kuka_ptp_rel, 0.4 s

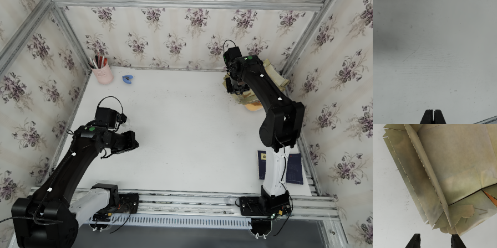R joints 16 125 119 -69 22 10, 472 -220 157, 37 -28 -89, 1 -95 30, 27. L joints -5 61 42 -53 24 -18, 208 218 111, 27 -41 -87, 10 -89 45, 0. Camera -118 15 832, 51 0 -86, 2 -100 1

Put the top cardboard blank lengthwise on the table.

R: PTP_REL {A1 -0.19, A2 -0.56, A3 -7.44, A4 11.50, A5 -0.05, A6 -16.92}
R: GRIP(28.4)
